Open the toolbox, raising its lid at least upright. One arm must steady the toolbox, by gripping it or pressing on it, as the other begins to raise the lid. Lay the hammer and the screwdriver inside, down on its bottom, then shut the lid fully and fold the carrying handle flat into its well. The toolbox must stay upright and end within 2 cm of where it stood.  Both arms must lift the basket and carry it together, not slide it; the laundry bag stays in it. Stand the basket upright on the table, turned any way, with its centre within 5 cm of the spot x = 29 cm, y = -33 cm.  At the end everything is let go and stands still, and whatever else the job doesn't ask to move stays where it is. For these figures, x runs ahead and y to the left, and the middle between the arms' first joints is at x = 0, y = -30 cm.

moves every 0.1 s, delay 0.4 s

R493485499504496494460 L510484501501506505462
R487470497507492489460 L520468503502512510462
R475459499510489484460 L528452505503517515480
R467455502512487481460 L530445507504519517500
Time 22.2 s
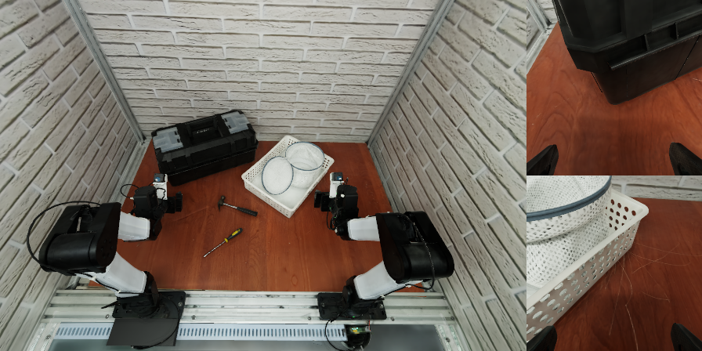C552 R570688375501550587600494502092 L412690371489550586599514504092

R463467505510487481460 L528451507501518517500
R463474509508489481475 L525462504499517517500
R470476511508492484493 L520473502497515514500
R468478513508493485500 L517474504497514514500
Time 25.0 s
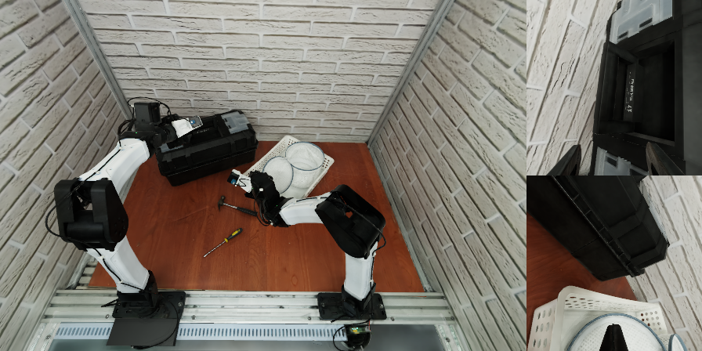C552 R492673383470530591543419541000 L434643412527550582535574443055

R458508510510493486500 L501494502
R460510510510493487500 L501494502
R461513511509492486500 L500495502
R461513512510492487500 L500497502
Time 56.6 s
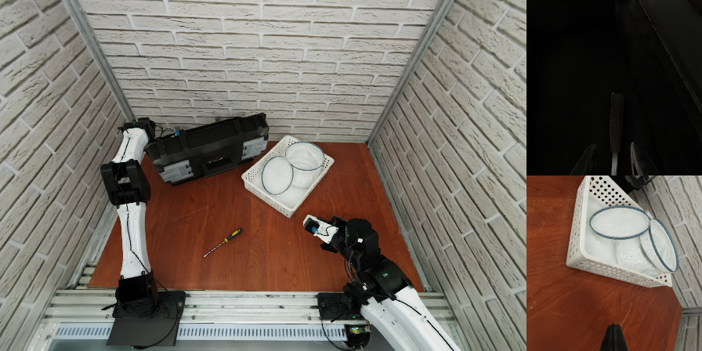C552 R550667333468547583545431556000 L429680412575562525523511403030

L502419488509491500500
L504417485506487497500
L506417483505485496500
L509420477504485495500
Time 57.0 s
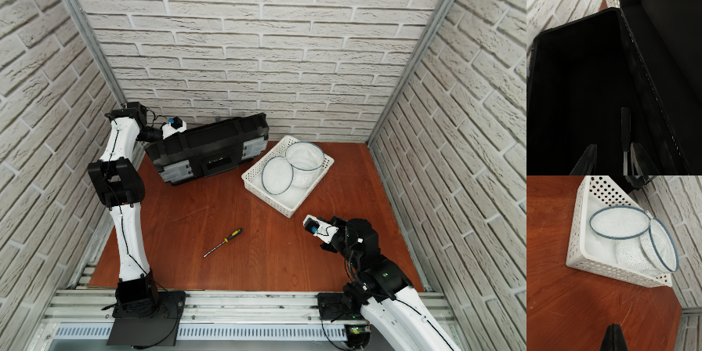C552 R550667333468547583545431556000 L429662411573560532523522405030

L511422474504484496500
L518434464502485497500
L522443456500486498500
L521462455499488499500
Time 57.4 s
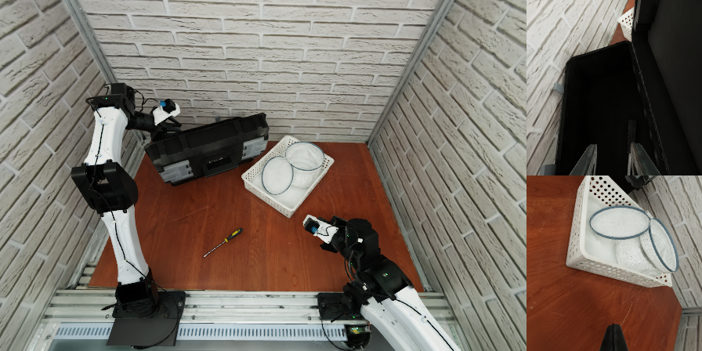C552 R550667333468547583545431556000 L430637406571556544533529410030

L518475459499489500500
L515487463499489501500
L508492478500491502500
L507495478501492502519
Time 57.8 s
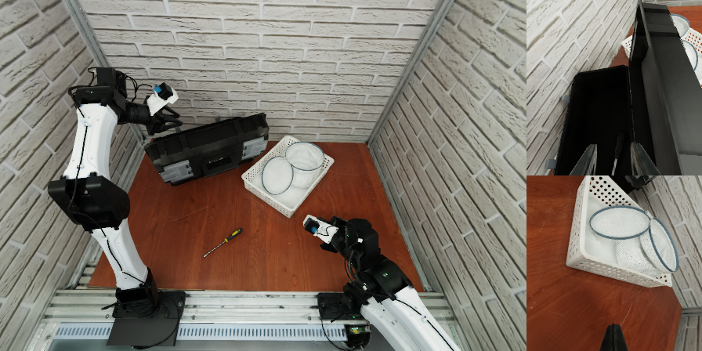C552 R550667333468547583545431556000 L438619393568553550543527414030

L508498476502492502519
L512504466501492502511
L509496475503493502500
L507495477505493502500
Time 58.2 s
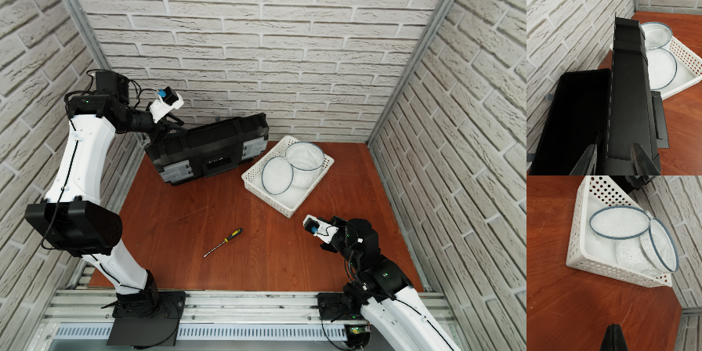C552 R550667333468547583545431556000 L444616381566555551547522415034

L507501478504492502500
L509512471501492502500
L507505478503493502500
L504506482504493502500
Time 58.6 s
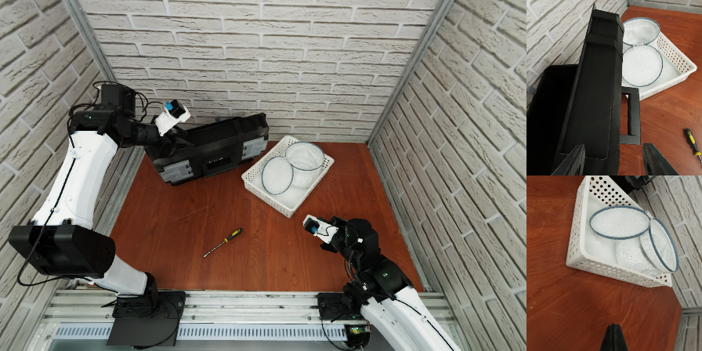C552 R550667333468547583545431556000 L450619370565558550549518415049

L503512483504492502500
L506522478502492502500
L503513485503493501500
L501512489505492501500
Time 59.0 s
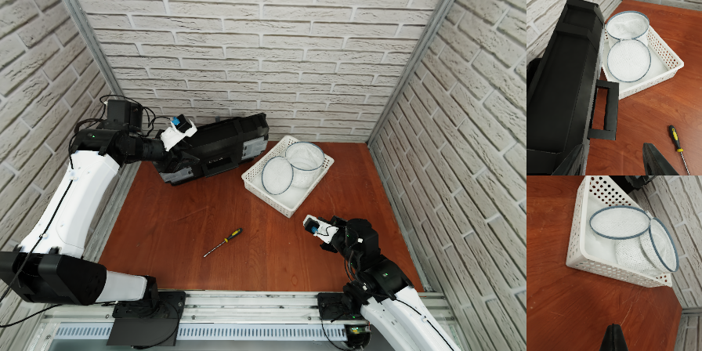C552 R550667333468547583545431556000 L454624360563560549550516415049

L501517492505492501500
L503528486503492501500
L501518492504493500500
L500516495505492500500
